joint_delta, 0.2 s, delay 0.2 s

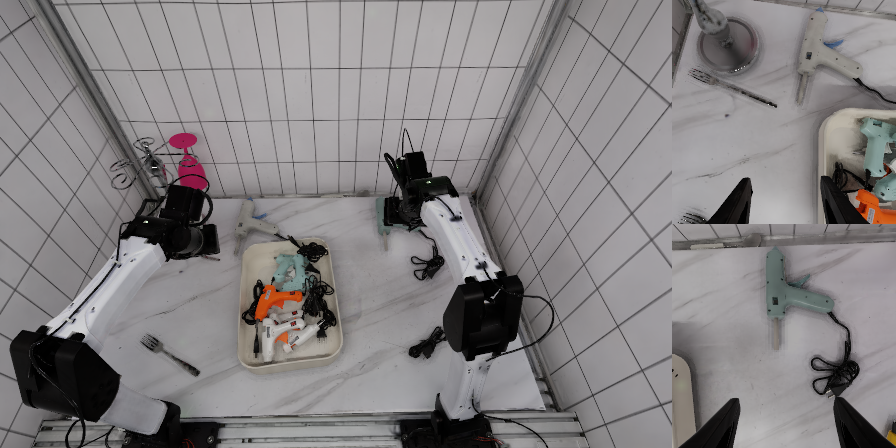R joints 10 107 107 -60 6 11, 458 -241 216, 50 -2 -86, -4 -100 -1, 69. L joints -12 87 82 -53 -12 -19, 383 259 214, 55 9 -83, 17 -99 0, 51. Camera -134 -61 891, 65 0 -76, -1 -100 -1

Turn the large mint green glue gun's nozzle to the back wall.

R507416507391515522501 L500500500500500500501
